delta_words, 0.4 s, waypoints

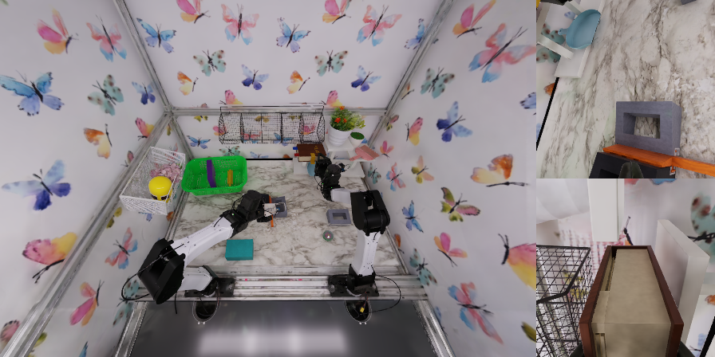R 286 680 711, -7 -1 100, 0 100 1, 46. L 20 703 416, 62 55 56, 20 59 -79, 0. Camera 888, 0 77 64, 100 0 0

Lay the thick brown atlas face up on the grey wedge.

R left 46 down 16 near 108 tipnear 7 ccw 23 tipright 2 close 46 L right 0
